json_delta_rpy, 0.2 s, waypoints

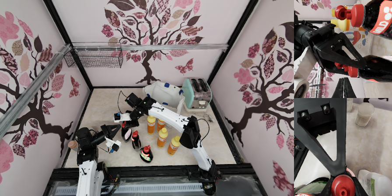R 237 175 183, -21 62 -75, 95 30 -1, 31. L 220 207 212, 61 -79 -10, -6 7 -100, 0. Camera -107 49 856, 64 -2 -76, -3 -100 0

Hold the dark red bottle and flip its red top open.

{"right": {"position": {"x": 1.1, "y": 0.0, "z": -3.1}, "rotation": {"roll": -0.2, "pitch": -0.3, "yaw": -0.1}, "grip": 0.00}, "left": {"position": {"x": 0.0, "y": 0.0, "z": 0.1}, "rotation": {"roll": 0.2, "pitch": -0.4, "yaw": 0.8}}}
